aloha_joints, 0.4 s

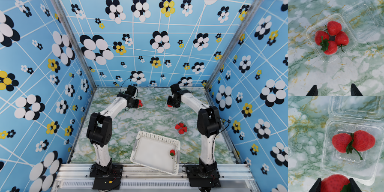R joints 18 122 100 -47 0 35, 473 -156 85, 34 10 -94, -27 -94 -20, 38. L joints -20 107 86 -41 1 -11, 435 148 128, 43 -16 -89, -18 -98 9, 46. Camera -108 68 900, 64 0 -77, 1 -100 0
[-0.347, 1.874, 1.508, -0.712, 0.012, -0.185, 0.49, 0.306, 2.125, 1.740, -0.819, 0.002, 0.614, 0.40]

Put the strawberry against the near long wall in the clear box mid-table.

[-0.347, 1.874, 1.508, -0.712, 0.012, -0.185, 0.49, 0.304, 2.133, 1.752, -0.809, 0.013, 0.611, 0.29]
